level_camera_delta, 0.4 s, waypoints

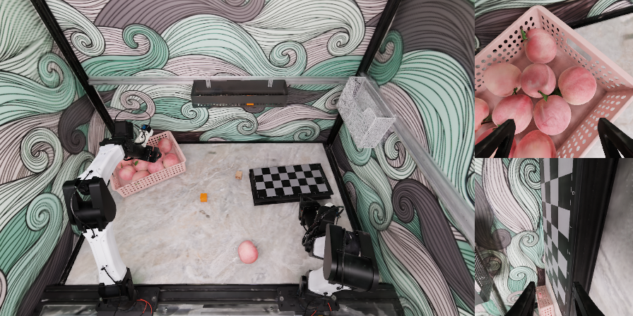R 268 819 463, -9 32 94, 3 95 -32, 36. L -394 755 665, 16 81 57, 96 0 -27, 85. Camera 902, 0 76 65, 100 0 0

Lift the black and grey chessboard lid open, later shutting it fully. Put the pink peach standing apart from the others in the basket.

R500500500 L593462398500498500510
